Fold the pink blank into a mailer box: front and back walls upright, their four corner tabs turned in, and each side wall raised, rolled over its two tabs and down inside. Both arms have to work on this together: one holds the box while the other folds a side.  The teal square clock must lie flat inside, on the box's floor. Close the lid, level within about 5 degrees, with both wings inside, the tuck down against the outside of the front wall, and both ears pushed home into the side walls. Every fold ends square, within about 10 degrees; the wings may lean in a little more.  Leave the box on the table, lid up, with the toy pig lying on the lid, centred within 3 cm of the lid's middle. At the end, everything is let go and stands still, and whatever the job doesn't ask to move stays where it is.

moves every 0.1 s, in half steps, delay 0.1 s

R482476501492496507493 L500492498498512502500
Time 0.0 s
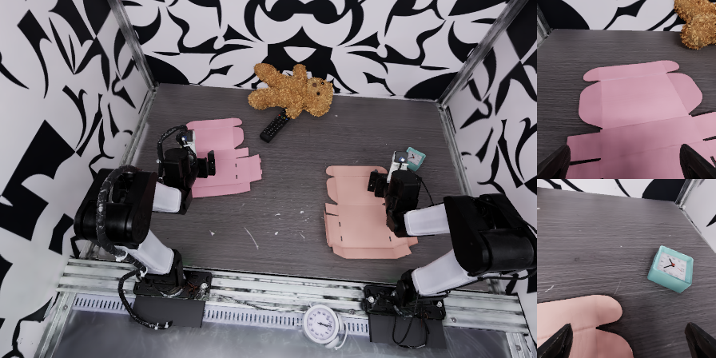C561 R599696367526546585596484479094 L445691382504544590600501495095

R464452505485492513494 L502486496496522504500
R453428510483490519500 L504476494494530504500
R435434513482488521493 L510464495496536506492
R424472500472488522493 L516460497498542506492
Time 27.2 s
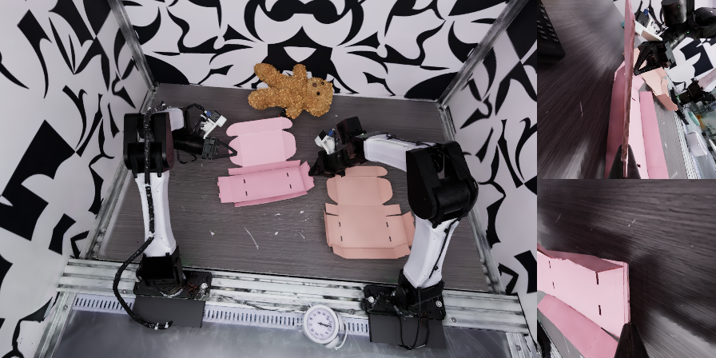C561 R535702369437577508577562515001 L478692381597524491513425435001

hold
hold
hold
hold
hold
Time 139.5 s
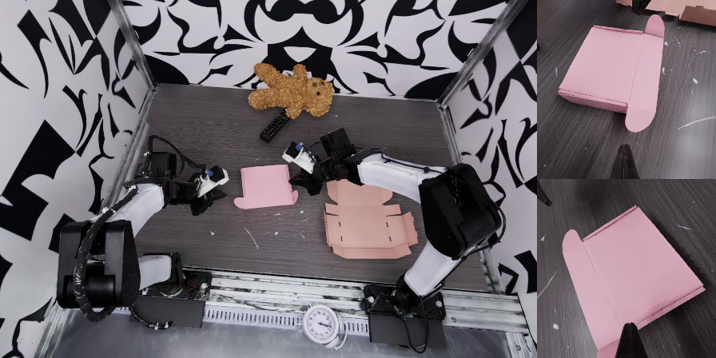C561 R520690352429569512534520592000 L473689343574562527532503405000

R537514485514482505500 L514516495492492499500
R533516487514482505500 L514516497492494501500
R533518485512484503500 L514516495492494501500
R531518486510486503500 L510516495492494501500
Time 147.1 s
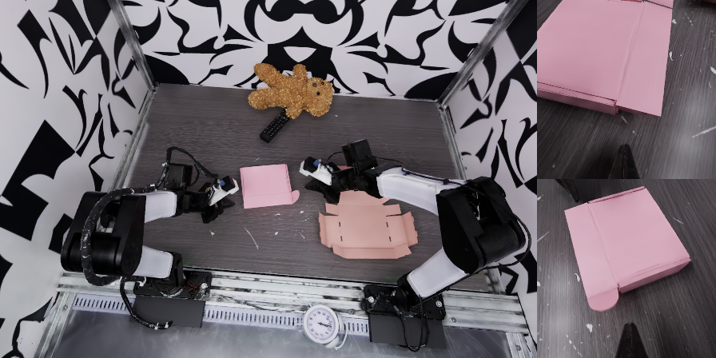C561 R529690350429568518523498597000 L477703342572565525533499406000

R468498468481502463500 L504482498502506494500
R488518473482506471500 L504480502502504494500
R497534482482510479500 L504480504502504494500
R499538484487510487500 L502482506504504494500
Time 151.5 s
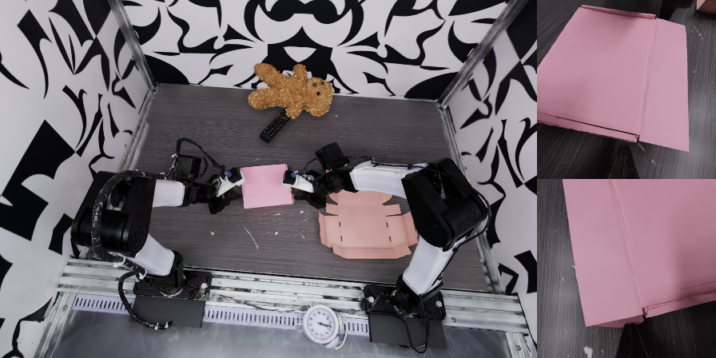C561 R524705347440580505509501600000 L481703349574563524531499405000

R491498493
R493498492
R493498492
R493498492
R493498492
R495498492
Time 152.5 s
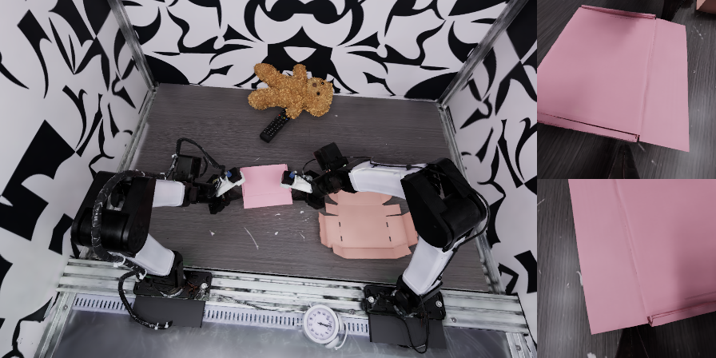C561 R522705346439579504508501600000 L482703349574563524531499405000

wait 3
L491496491
L483492483
L478492478
R498500500 L478492472
L479496467
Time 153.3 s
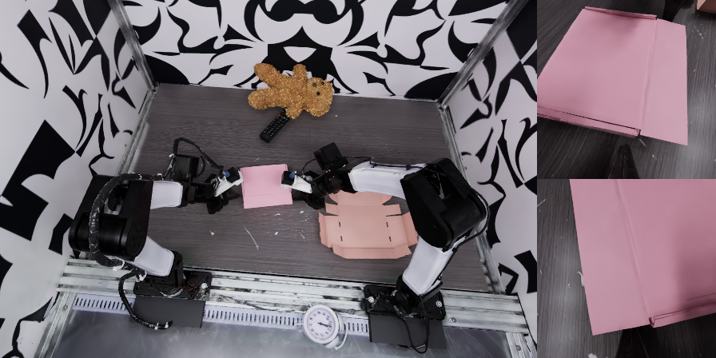C561 R522705346439579504508501600000 L480702349573563525532501405000

L483498465496504498500
L485496467496504496500
L485496467496504496500
L485496467496504496500
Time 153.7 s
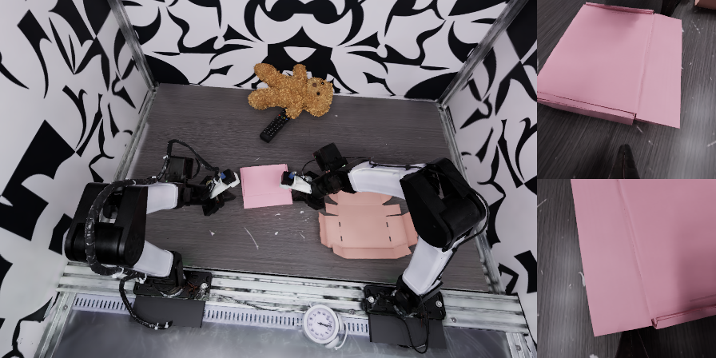C561 R522705346439579503508502600000 L477701347573564526532501405000

L490496471496504496500
L496498472496506496500
L500500476496504494500
L500500480496504494500
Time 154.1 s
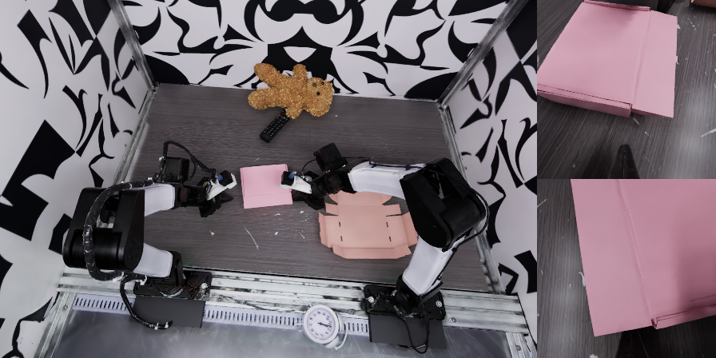C561 R522705346439579503508502600000 L475701346573564525532501405000

L501498482496502494500
L501498482496502496500
L501500484
L501498488
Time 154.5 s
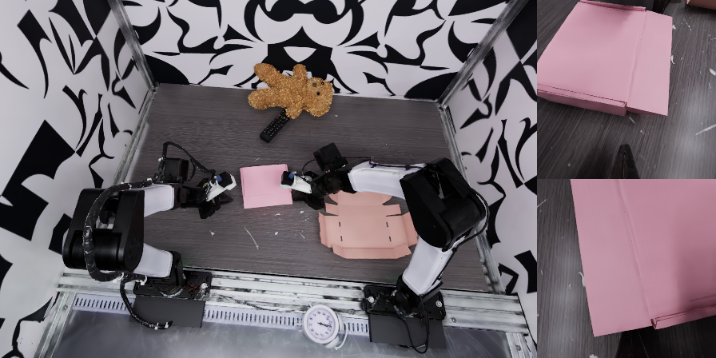C561 R522705346439579504508502600000 L475701344574563524531500405000

L502500494
hold
hold
hold
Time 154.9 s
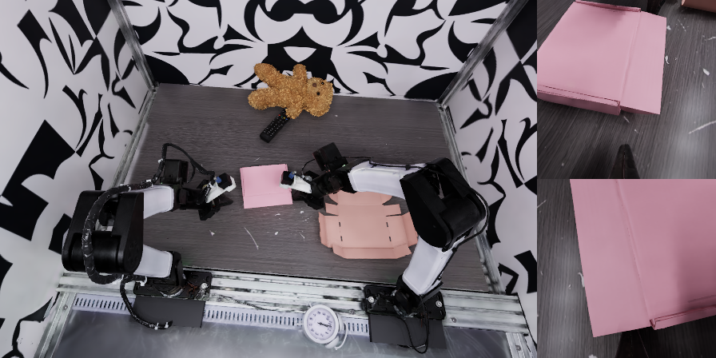C561 R522705346439579504508502600000 L476701343574563523531499405000

hold
R512496501
R524494500
R536474497502516504500
R544456493505530510500
R531434490509544513500
R508418499513552515500
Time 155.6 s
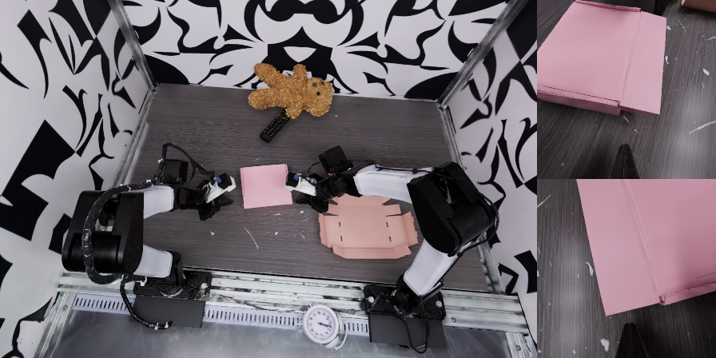C561 R526704343439579506515504599000 L476700343574563523531499405000

R467430509515556517500
R438452505515558517500
R424480504513560515500
R429490515513562515500
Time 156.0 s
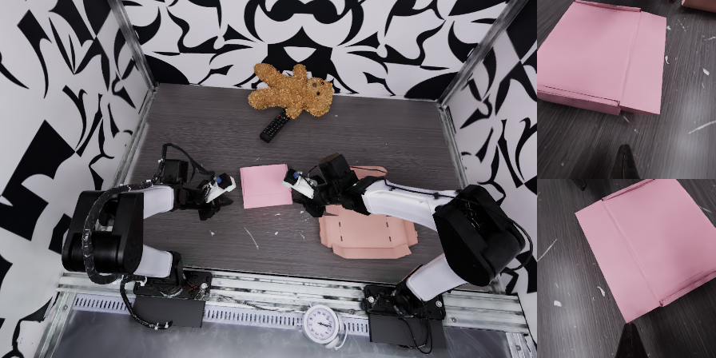C561 R519695339438575523535501594000 L476701343574563523531499405000

R450486530513556517500
R463496537513558517500
R470500534513554517500
R470502530515550515500
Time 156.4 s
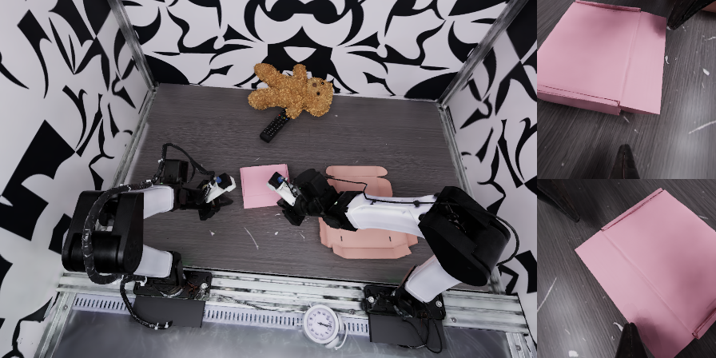C561 R509696338441572538555501584000 L476700343574563523531499405000

R484494527513538513500
R494494529515542515500
R496490530517546517500
R496494524517544517500
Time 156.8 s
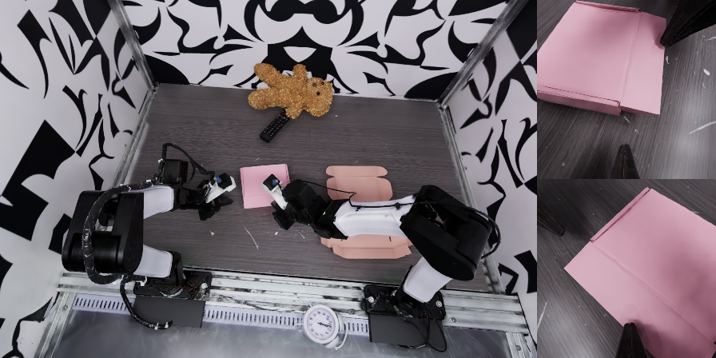C561 R505699339447569549568500573000 L476700343574563523531499405000

R503502520513532513500
R512500525511524511500
R512496525511518509500
R510498523511514507500
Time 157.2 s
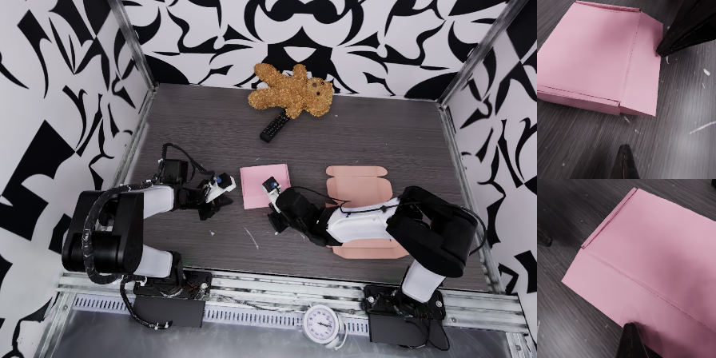C561 R504701340451567556576501565000 L476700343574563523531499405000

R509502519510510505500
R509500517510508505500
R511496517510508505500
R509490517510508505500
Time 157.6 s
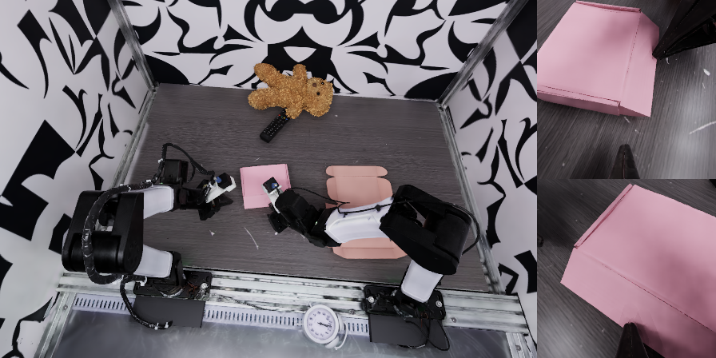C561 R504703340451566557577501564000 L476700343574563523531499405000

R509486517510508505500
R509488515508508505500
R509488515508508505500
R507490514508506503500
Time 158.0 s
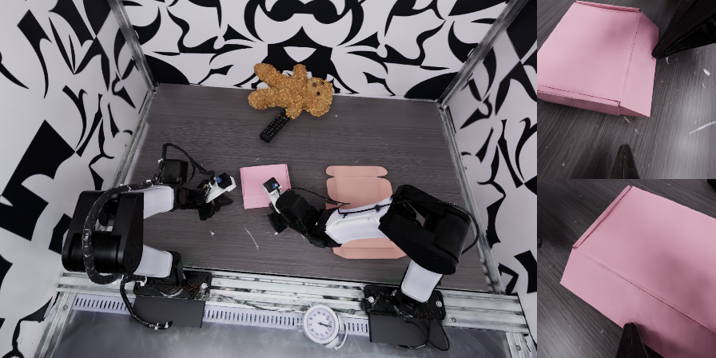C561 R504703341451565558577501564000 L476700343574563523531499405000

R503490510506504504500
R500492506
R500494502
hold
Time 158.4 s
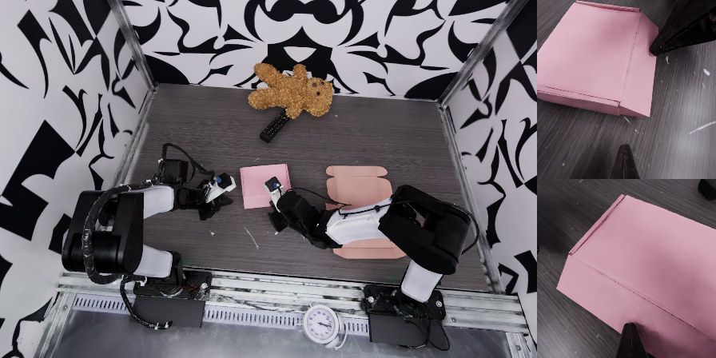C561 R504702342451563561578500562000 L476700343574563523531499405000

hold
hold
L503478512497508512500
L510456521492516527500
L522448547494514525500
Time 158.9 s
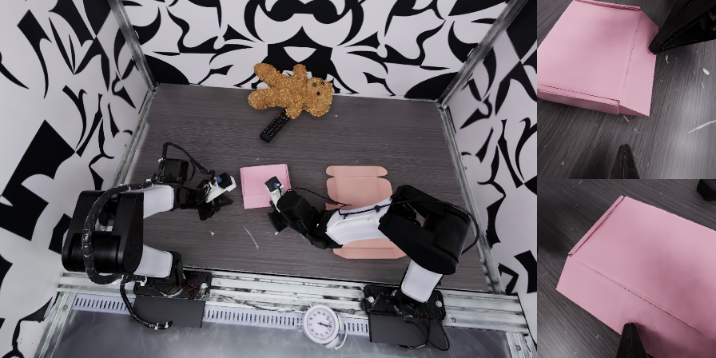C561 R504702342452562561579500562000 L476699344573565522530498405000

L530458558495508518500
L525488542489502511500
L531510542485498509500
L542510555488498507500
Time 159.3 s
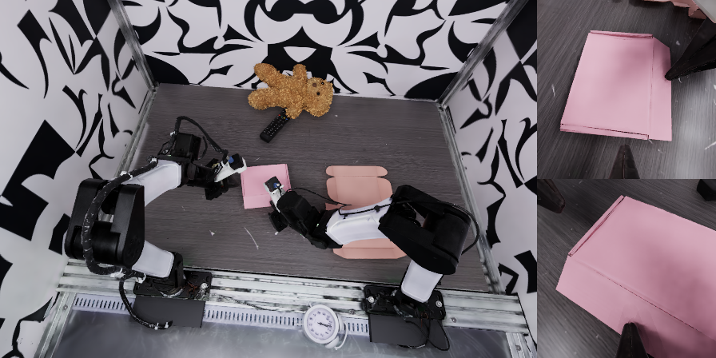C561 R504702342452562561579500562000 L481692353569570518524502403000

L551508566494498504500
R500502500 L557510568
R498504502 L555512562
R498504502 L548512551
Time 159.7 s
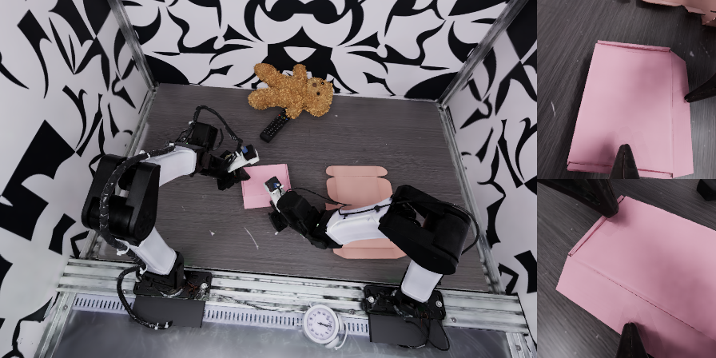C561 R504702342452562561579500562000 L489694361568572514522498403000

R498508504 L535516541
R498510506 L525520534504494500500
R499512508 L516522529
R497516510 L510522523
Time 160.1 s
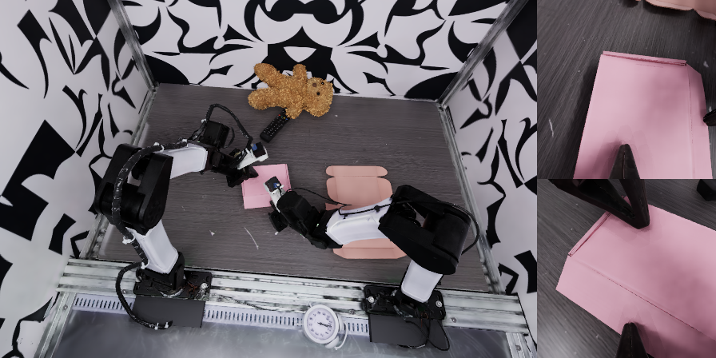C561 R504702342452562561579500562000 L494697364568572515524497403000

R497520514 L507518517
R495522516 L505516512
R495522516 L502516506
R491518519 L502518504
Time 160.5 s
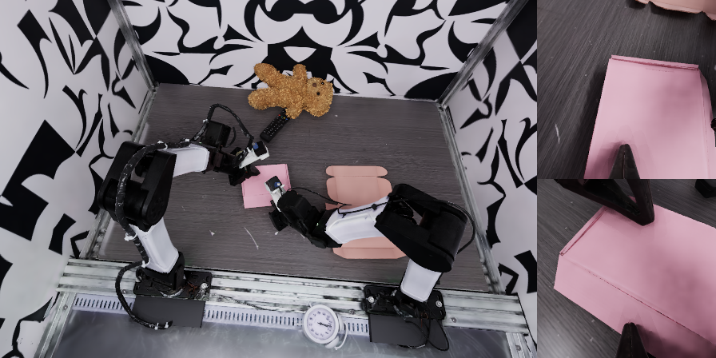C561 R505704343452563562579500561000 L495698367569571517525499403000

R487512519 L502518502
R486508521 L500518502
R486502521 L500516500
R484500521 L498516496496500504500
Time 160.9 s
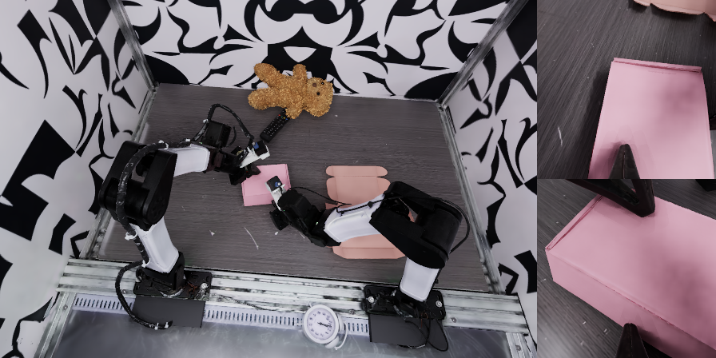C561 R506706344453564561579500561000 L496698368569570518525501403000

R483500517 L498516496494500504500
R483500517 L496516494494500504500
R485500515 L496516494494500504500
R487502513 L495516492494500506500
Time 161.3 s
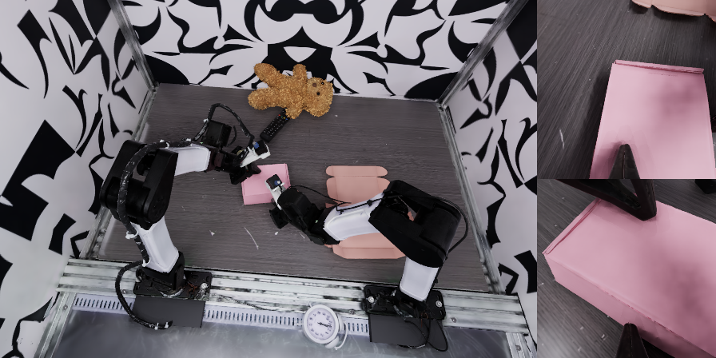C561 R505705345453563561579500561000 L496698368569570518524501403000

R487502513 L493516492494500506500
R487502511 L493516490494500506500
R489502509 L493516490494500506500
R492498507 L493516490492500507500
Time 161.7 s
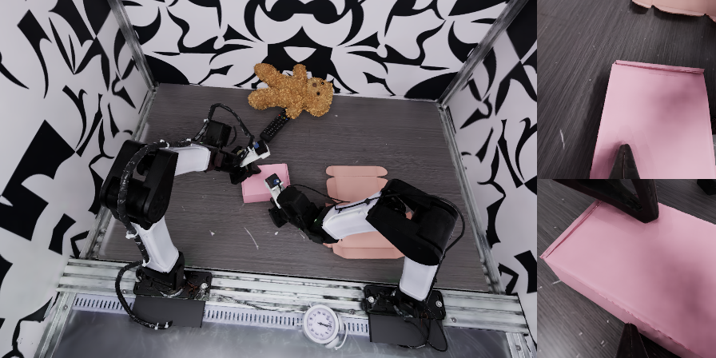C561 R504706346452563561579500562000 L496698368570569518524501403000

R494498504 L493516490492500507500
R496498502 L493516490492500507500
L493516490492500507500
L493516490492500507500
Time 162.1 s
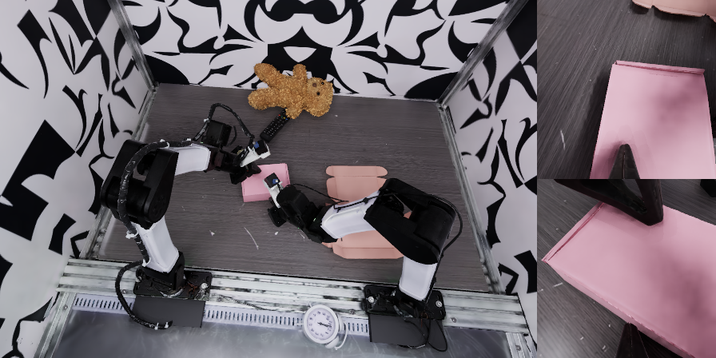C561 R504706347451563561578500562000 L496698369570569518524501403000

L493516488492500507500
L493516488492498507500
L493516488492498507500
R508498499489512493500 L493514488494500506500
R518500495479522486500 L493512488494500506500
R532500496475524484500 L495510486494500506500
R546498495479524484500 L495510486492500505500
R554498496483522485500 L495508484492500505500
